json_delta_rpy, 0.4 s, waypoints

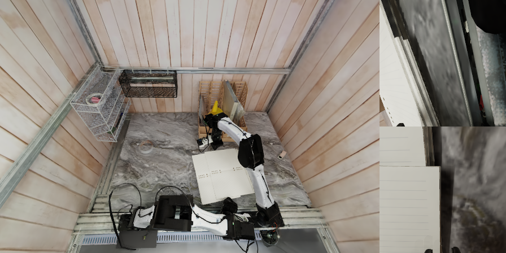R 396 -108 47, -12 -2 -99, 98 16 -12, 17. L 69 -139 25, 70 -26 -67, -62 24 -75, 58. Camera -113 68 884, 63 -2 -77, -2 -100 1

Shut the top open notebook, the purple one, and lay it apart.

{"right": {"position": {"x": 0.6, "y": -22.4, "z": -24.5}, "rotation": {"roll": -0.1, "pitch": 0.4, "yaw": -0.6}, "grip": 0.17}, "left": {"position": {"x": 5.1, "y": 3.8, "z": -5.4}, "rotation": {"roll": 0.7, "pitch": 0.3, "yaw": 0.2}}}
